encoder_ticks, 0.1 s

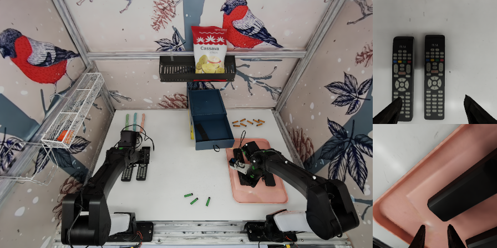R joints 18 79 46 -55 0 -33, 204 -239 55, 1 2 -100, 77 -64 0, 30. L joints -2 75 49 -37 0 -1, 309 297 109, 45 0 -89, 0 -100 0, 80. Camera -116 53 880, 64 1 -77, 0 -100 -1
2251,2946,2572,1418,2049,1672,30,2031,2897,2606,1631,2049,2034,80

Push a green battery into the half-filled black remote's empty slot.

2355,2926,2556,1413,2036,1666,31,2031,2897,2606,1631,2049,2034,80
